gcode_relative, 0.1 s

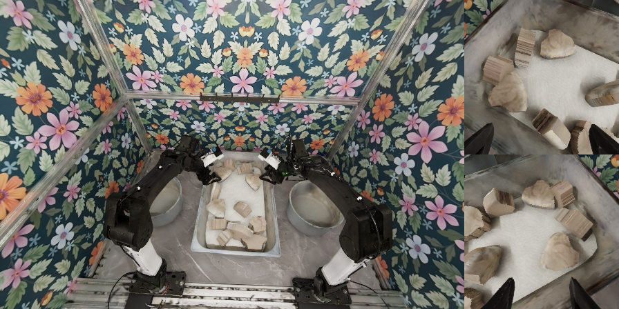R 389 -101 220, 33 63 -71, 88 -48 -2, 52. L 394 125 213, 32 -62 -72, -89 -46 0, 91. Camera -118 34 865, 69 2 -72, 4 -100 1

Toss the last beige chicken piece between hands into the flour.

T1 G91 G1 X0.0 Y0.0 Z0.0 A0.0 B0.0 C0.0 S53.2
T2 G91 G1 X0.0 Y0.0 Z0.0 A0.0 B0.0 C0.0 S92.1
